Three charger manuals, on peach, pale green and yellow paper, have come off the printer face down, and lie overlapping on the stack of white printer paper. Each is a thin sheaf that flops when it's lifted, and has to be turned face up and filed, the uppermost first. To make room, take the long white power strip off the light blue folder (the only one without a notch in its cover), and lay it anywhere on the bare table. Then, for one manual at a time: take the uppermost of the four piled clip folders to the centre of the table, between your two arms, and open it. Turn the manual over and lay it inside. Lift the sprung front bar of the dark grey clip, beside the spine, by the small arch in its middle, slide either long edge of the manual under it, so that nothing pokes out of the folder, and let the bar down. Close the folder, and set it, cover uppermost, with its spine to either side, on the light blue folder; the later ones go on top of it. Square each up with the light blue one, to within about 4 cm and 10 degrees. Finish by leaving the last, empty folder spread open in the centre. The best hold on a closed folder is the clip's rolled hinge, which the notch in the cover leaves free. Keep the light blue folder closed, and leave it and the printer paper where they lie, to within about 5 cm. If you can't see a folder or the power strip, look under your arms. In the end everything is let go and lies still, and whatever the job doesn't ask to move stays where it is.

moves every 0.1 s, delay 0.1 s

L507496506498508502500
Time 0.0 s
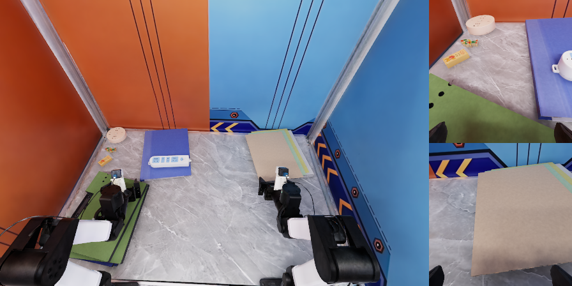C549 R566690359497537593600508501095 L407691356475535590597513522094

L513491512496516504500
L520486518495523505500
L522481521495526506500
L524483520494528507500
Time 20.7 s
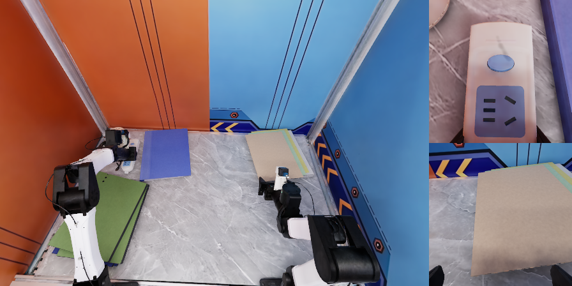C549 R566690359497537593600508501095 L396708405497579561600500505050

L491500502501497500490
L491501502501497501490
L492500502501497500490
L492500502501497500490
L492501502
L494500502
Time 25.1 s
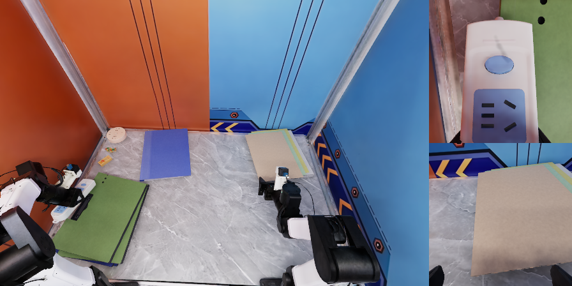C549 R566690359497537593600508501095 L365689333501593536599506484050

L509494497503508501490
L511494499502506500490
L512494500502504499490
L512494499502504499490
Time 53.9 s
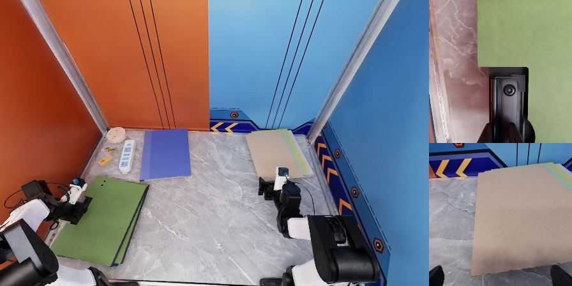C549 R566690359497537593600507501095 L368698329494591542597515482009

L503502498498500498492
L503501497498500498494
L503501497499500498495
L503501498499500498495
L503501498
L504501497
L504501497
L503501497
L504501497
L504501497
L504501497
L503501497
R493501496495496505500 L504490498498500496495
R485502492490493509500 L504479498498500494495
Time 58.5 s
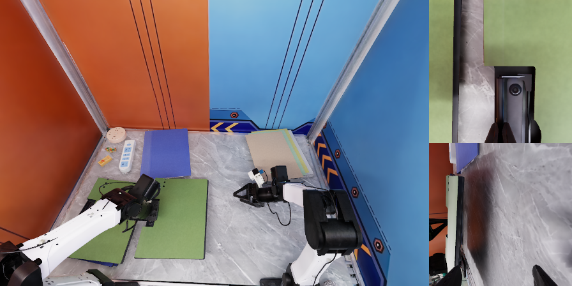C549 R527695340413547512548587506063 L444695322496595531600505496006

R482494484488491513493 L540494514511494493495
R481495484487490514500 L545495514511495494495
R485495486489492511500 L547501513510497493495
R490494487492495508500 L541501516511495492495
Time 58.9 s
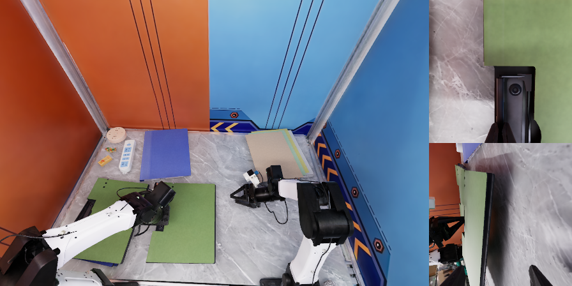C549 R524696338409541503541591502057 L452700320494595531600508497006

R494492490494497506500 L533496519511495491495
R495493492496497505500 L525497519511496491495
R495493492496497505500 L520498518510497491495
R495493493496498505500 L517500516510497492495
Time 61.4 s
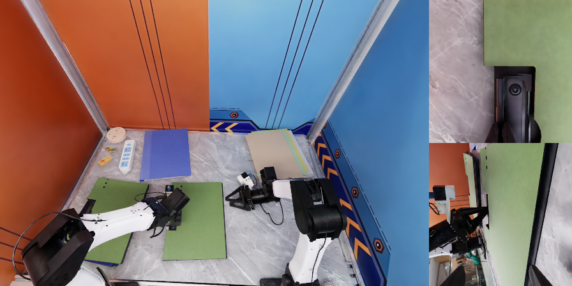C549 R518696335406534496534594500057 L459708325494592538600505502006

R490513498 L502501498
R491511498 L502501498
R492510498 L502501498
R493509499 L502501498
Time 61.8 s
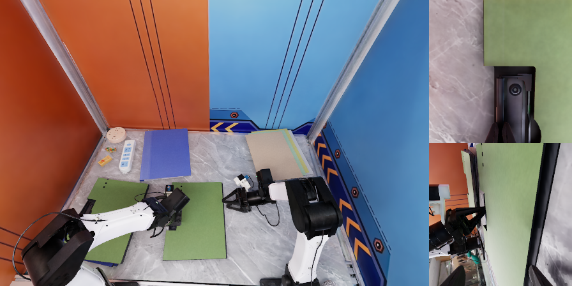C549 R515698334406534495534594501057 L459708325494592538600505502006

R493509500 L502501498
R493509500 L502501498
R494509499498501497500 L502501498
R496507499499501497500 L502501498
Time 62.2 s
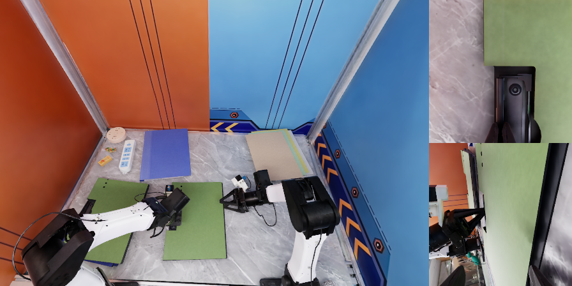C549 R513699334406533495533594501057 L459708325494592538600505502006

R498507499499501497500 L502501498
R500506500 L502501498
R500506499 L502501498
R500505499 L502501498
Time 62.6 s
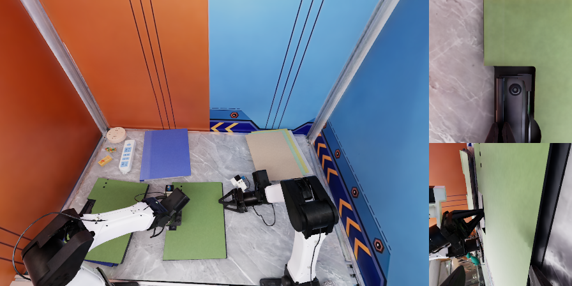C549 R512700335406534495534594501057 L459708325494592538600505502006

R500505498 L501501498
R500504498 L501501498
R500504498 L502501498
R500504498 L502501498
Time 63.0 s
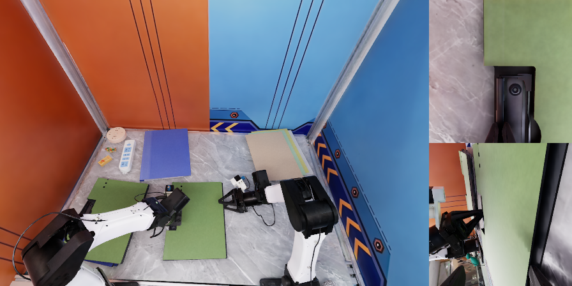C549 R512700335406534496534594500056 L459708325494592538600505502006

R501503498 L502501498
R499505498 L502501498
R498507498 L502501498
R494506498 L502501498
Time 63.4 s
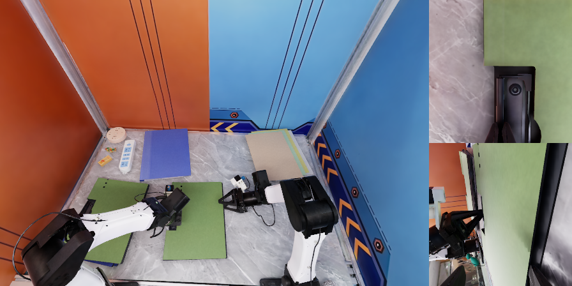C549 R512700335406534496534594501056 L459708325494592538600505502006

R492506497 L502501498
R489505497 L502501498
R488505497 L502501497
R491496497 L502501497
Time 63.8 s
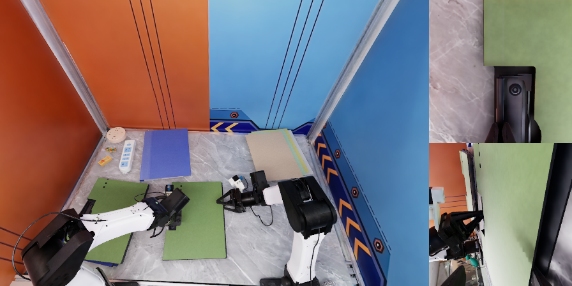C549 R509700335406534496534594502056 L458708326494592539600506502006

R494488498 L503501497
R497479498 L503501497
R498471498 L503501497
R494467500 L502501498
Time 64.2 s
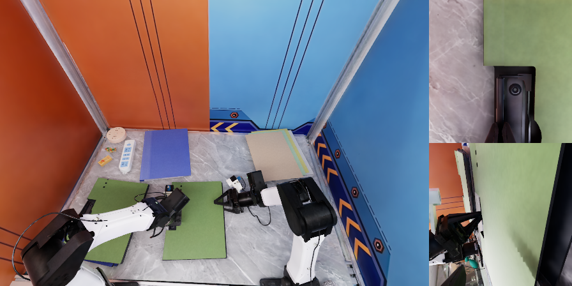C549 R508699333408538496538592498056 L459708325494592539600505502006

R491467502501500503500 L502501498
R491473503501499504500 L502501498
R494478505502499504500 L502501498
R497480507503500504500 L502501498
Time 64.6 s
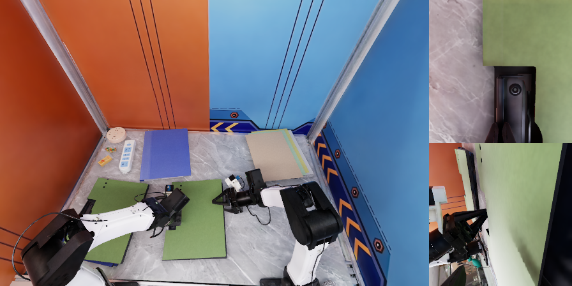C549 R506696332408539495539592496056 L459708325494592539600505502006

R497480507504500505500 L502501498
R497479507504499505500 L502501498
R497479507505499505500 L502501498
R497481507505499505500 L502501498
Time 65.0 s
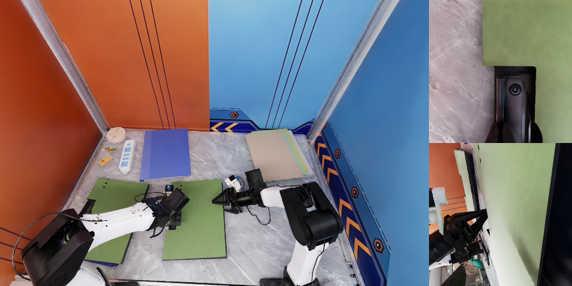C549 R506695333408539495539592495056 L459708326494592539600505502006

R498484505504499504500 L502501498
R499490503502499503500 L502501497
R500495502 L502501498
R500498501 L502501497
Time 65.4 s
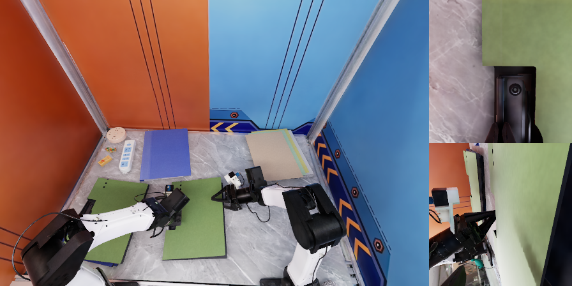C549 R505691334407536496536593499056 L459708326494592539600505502006

L502501497
L502501497
L502501497
L502501497
L502501497500501499514
L501501498500500499514
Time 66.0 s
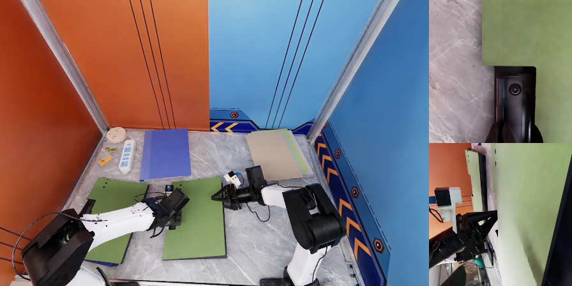C549 R505691334407536495536593499056 L459708326494592539600505502007

L501500498500500499512
L503501497
L503501497
L503501497
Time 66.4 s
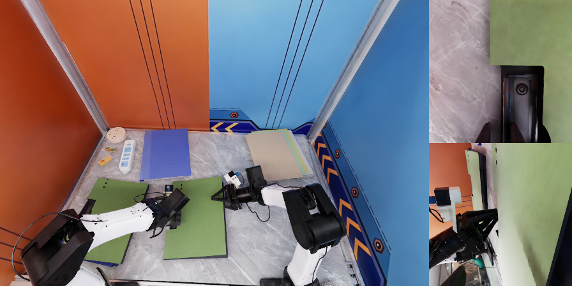C549 R505691334407536495536593499056 L458708326494591540600506503018

L502486497
L502471498
L503464499
L499452503502501496505
L495445505505500494505
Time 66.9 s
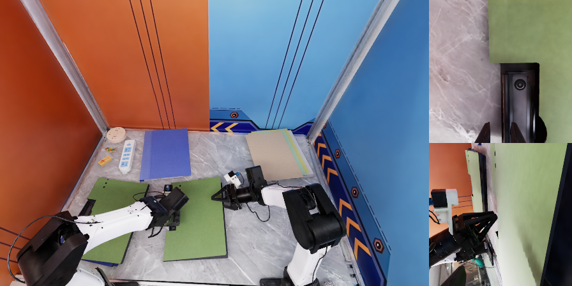C549 R505691334407536495536593499056 L458703324494593537600506502020

L492448504505500494500
L490447504509499489515
L489448504512499485515
R497493501 L487446503516498481523
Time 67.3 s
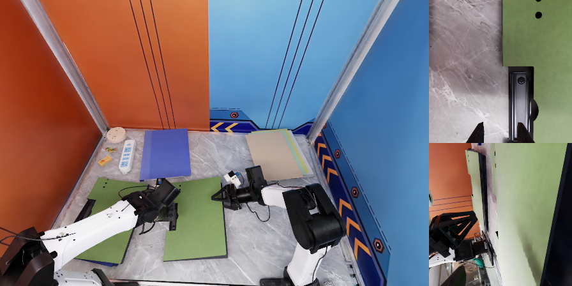C549 R505691334407536495536593499056 L453690325501590543600497504037

R493485502500502500500 L487448501517498480515
R487468502500504500500 L489451502517499479523
R482454502501506500500 L491450505518499478516
R476446502502508500500 L493450505517500476524
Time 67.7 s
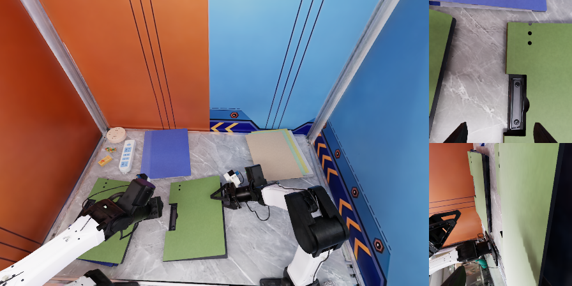C549 R502684333406535496535594497056 L446677324514582555597478508066

R473447504501509500500 L495449503517501475515
R469452506500511499500 L497449500515502474508
R467456507499512498500 L499450497513503473500
R463459507499513498500 L501452493510504472500
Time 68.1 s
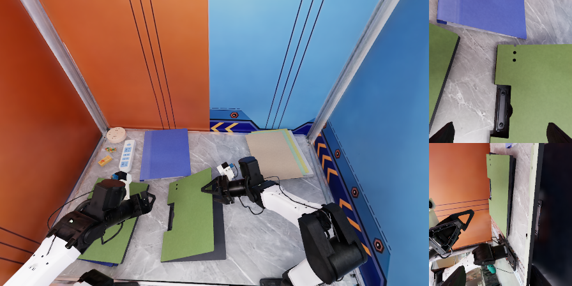C549 R493668332406535501535594497056 L441666324529570565589455510081

R461460508500514499500 L501453489508506472500
R458464508500514499500 L503454485506507471500
R456467508500515499500 L503452483506508470500
R456472509500514500500 L509457486507509478500
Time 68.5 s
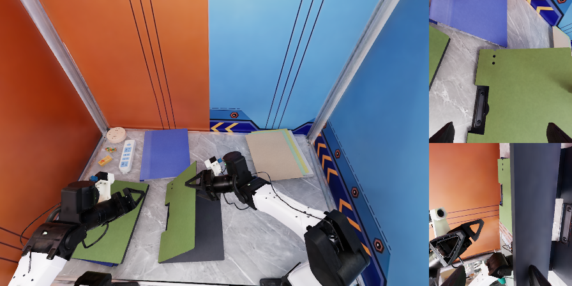C549 R479656331407535507535593495056 L437659322544560567573433512081

R457479511500513499500 L513463490508509486500
R466491513499511499500 L515470494508509493500
R465500513498510498500 L511474497508506496500
R462502511498509498500 L507475499509504498500
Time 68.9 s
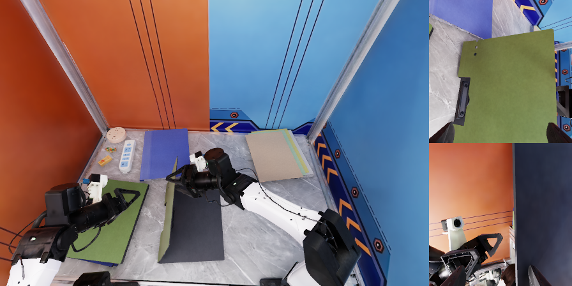C549 R466648331407534512534594494056 L438656319553555565566425510081

R464501510499508498500 L506475500509503498500
R461502508500506498500 L505478500508503499500
R461504508500506498500 L503485501506502499500
R464506508500506499500 L501492502503501500500
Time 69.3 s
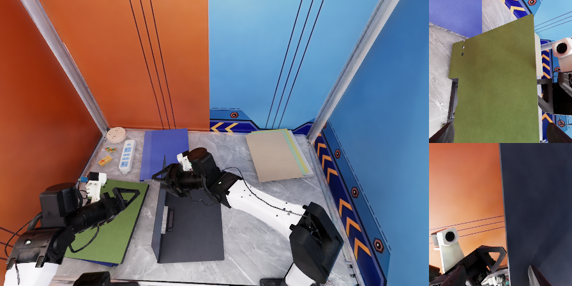C549 R454646331407535513534594493056 L439650319555550567565424504081

R462510507500506499500 L500497502
R460512507500506499500 L499498502
R463510508500506499500 L499499502
R475508508500505499500
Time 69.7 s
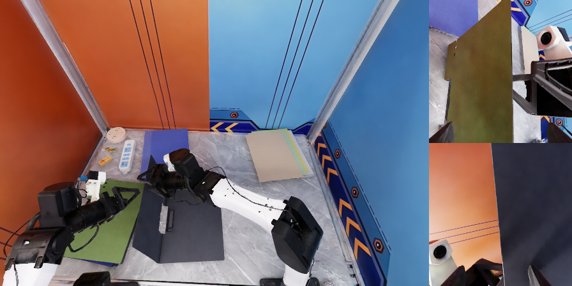C549 R442648330407535513535593492056 L440649319556549567565424502081

R489507508500505499500
R495505510501506499500
R496506510501505500500
R496506509501505500500
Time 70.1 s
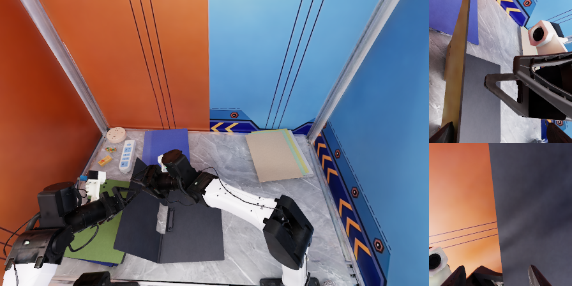C549 R440648330408536514535593492056 L440649319556549567565424502081

R496505508501504500500
R511504509501504499500 L487508500500500500492
R526501508 L475516499500500500492
R538498507502501499500 L467523498499500500495
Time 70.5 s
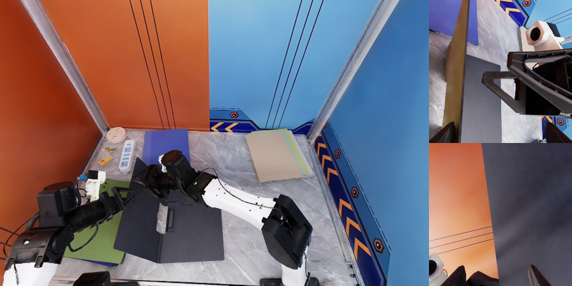C549 R441651331409538516537593490056 L435649321553548570566425501074

R546495509503500496500 L470533492497503499490
R546486511506499495500 L476539488496506497492
R543487509506497492500 L478541487497507497494
R533495501504496493500 L489531487498508496500
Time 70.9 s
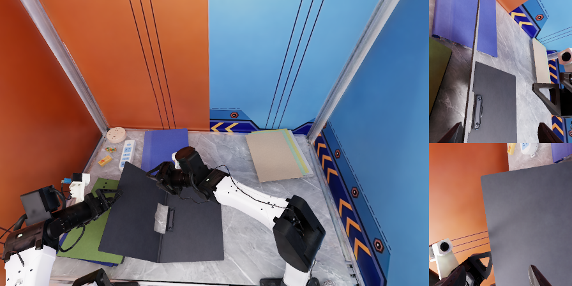C549 R454650337412542521541591491056 L422658322549550571567426505065

R531501501504496490500 L492530487499508496492
R532501503504496488500 L491532488499507496491
R537498507505496486500 L485537488499505495493
R532491506506497490500 L491531489499504495500
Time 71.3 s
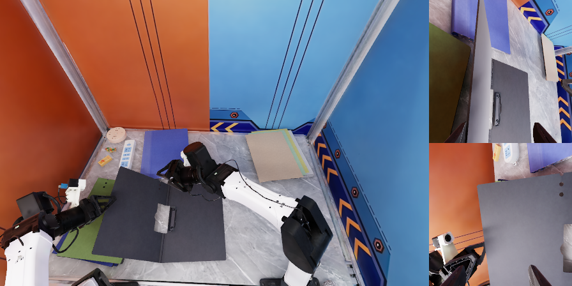C549 R462654340418553520552585492056 L414668321551552569568427504056

R534491506506496489500 L493531489500504495491
R536495504506496487500 L495532489501504495492
R540495508506496485500 L490538490500503494495
R532495506505497488500 L496529491500502494500
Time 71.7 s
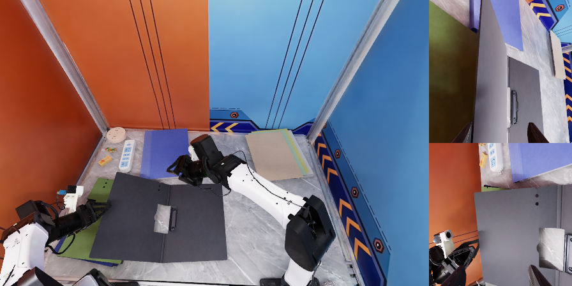C549 R470654344424561521562579497056 L407679320553552567567426504047

R536499508505498486500 L498528493501502496492
R540504509505497483500 L498529494502502496493
R541506510505498483500 L497531494501501495500
R545508514505498481500 L498530493500500494500
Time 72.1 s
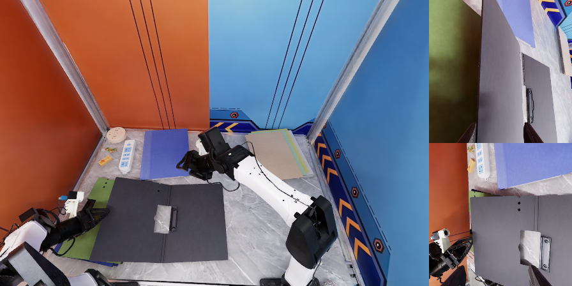C549 R480652348431568525571571501056 L403689320554553566568427503041

R546514514504498479500 L500525494501500495500
R542515512503498480500 L501520494501500495500
R544516513503498479500 L497513494500500494500
R547517513503498478500 L492505493500499494500
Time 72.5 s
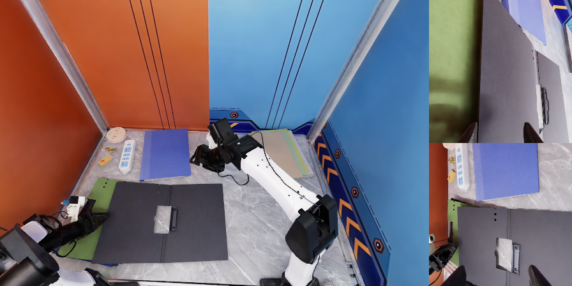C549 R491653353444577529582558505056 L400696320554552566569427501041

R543514512502497480500 L491500493500499494500
R545514513503498480500 L488496493500500493500
R547514513503498479500 L489495492498500492500
R543513511502498480500 L493495491497500491500
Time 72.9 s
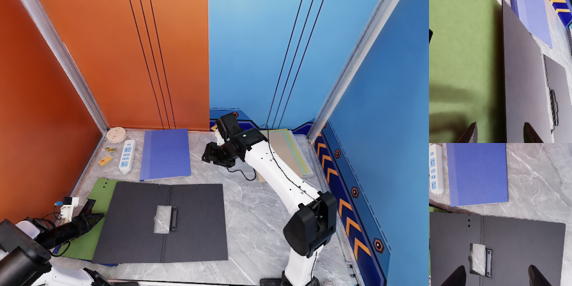C549 R503655359457584532590543507056 L391697321552552568571429500041

R545512513502498479495 L503495490497500490500
R546512515503498479495 L511496489496500490500
R543512512502498480500 L515498489495500489500
R546512513502498479500 L514498491495500489500
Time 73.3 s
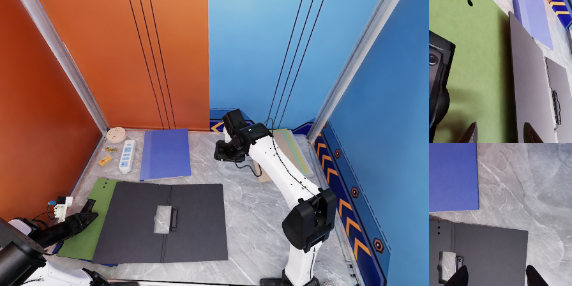C549 R514657364473589537596526509052 L389696321552551568571430498041

R544511513502498480500 L513498491495499490500
R542510512502498481500 L512499491495499490500
R532508507501499486500 L511499492496499491500
R528507506500499487500 L510499494497499492500
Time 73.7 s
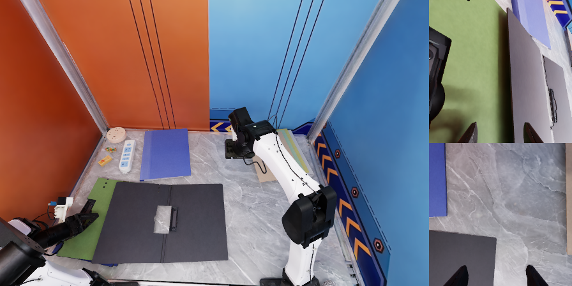C549 R525659369487591540599510510052 L390696320554551567569427500041

R524507505500499489500 L509499496498500494500
R524507505499499489500 L506499497499500496500
R523507504499500490500 L504500498
R521506503499500491500 L503500499
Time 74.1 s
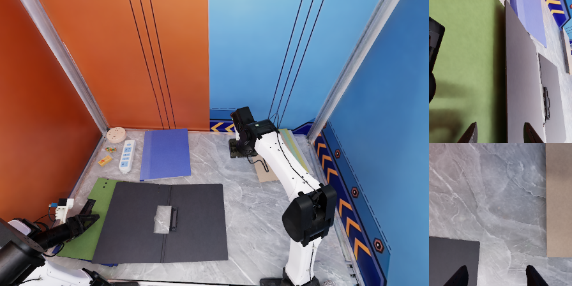C549 R530660371494591542599501511052 L392695318556550566565424502041

R518506502499500492500
R517506502499500493500
R517506502499500493500 L499499502
R517506502499500494500
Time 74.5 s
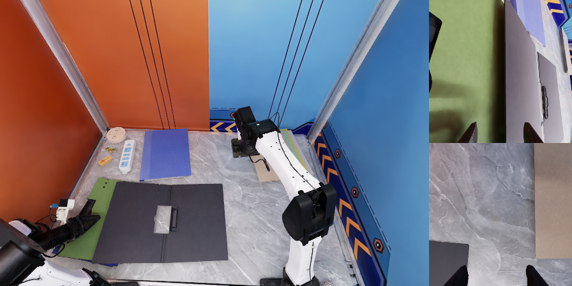C549 R533660372499590543599496512052 L392696318557550566564424502040

R514506501498500495500
R512507500498500496500
R509507499498500497500
R508506498498500497500
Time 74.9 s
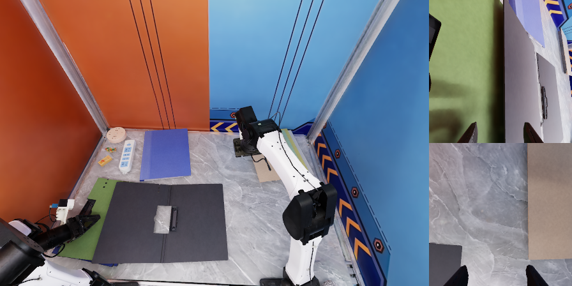C549 R535660373501590544599493512052 L392695318557549566564423502040

R507506498498500497500
R507507498497500498500
R506507497497500498500
R505506497497501498500
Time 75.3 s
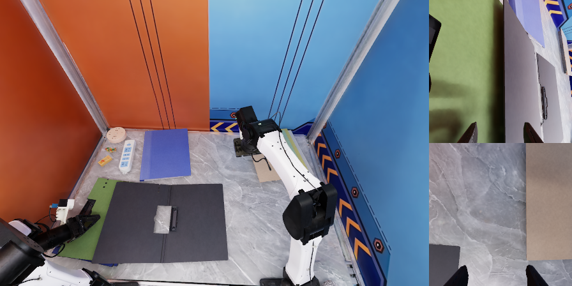C549 R536660374502590544599492512052 L392695318557549566564424502040

R503505496
R501505496
R500503497
R500502498
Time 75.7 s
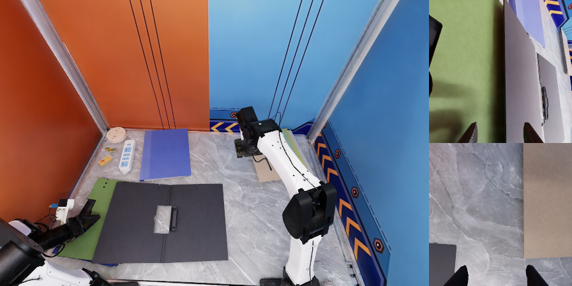C549 R537661373503591542599491512052 L392696318557549566565424501040

hold
hold
hold
hold
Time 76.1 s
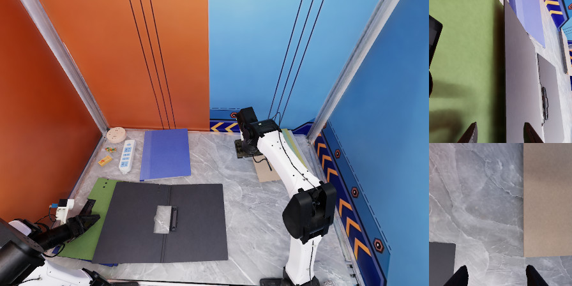C549 R537662373504591541599491512052 L392696318557549566565424502040

hold
R501503505501500495500 L500485500
R503507511502500489500 L501470500
R505509515503500485500 L501458500
R504509520504499481500 L509452500498501503500
R504505522506498478500 L520453498495502503500
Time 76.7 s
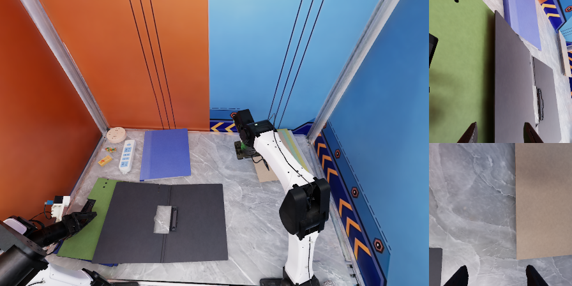C549 R539668375516591539597479511052 L390686319554550567567426501040

R503498519507499483500 L522467497494502501500
R505498519507499483500 L529480496491503504492
R506497521507500482500 L535491496488504507492
R505496521507499483500 L535496496489505509492
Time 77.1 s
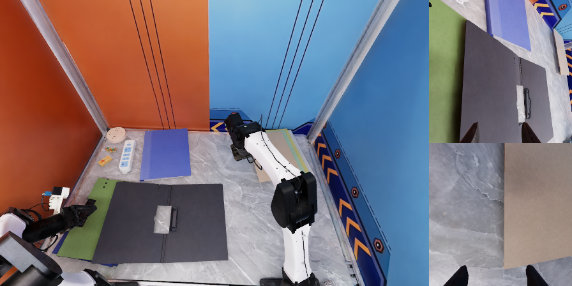C549 R541671380531585541591461511052 L400676320556554563570429499033

R503499521507499482500 L535500496488504512488
R504500519506499481500 L533506498487502513490
R503498520507499482500 L531509499487501513495
R504498522507499481500 L530510501488500515494
